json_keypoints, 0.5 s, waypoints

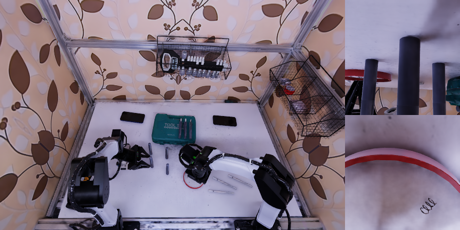R 212 -48 30, 3 2 -100, -51 -86 -3, 21. L 281 186 77, 5 -76 -65, 99 10 -4, 46. Camera -107 92 909, 63 -3 -77, -2 -100 3
{"right": {"points": [208.9, -51.2, 149.5, 223.0, -30.7, 30.3, 201.9, -66.2, 28.9]}, "left": {"points": [275.1, 276.7, 155.5, 313.6, 189.1, 75.9, 248.0, 182.8, 78.5]}}

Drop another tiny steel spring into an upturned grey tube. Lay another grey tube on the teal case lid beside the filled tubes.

{"right": {"points": [208.8, -51.1, 149.5, 221.6, -30.2, 30.3, 201.2, -64.9, 28.9]}, "left": {"points": [279.5, 266.2, 155.0, 320.1, 178.9, 75.9, 253.7, 172.9, 76.5]}}
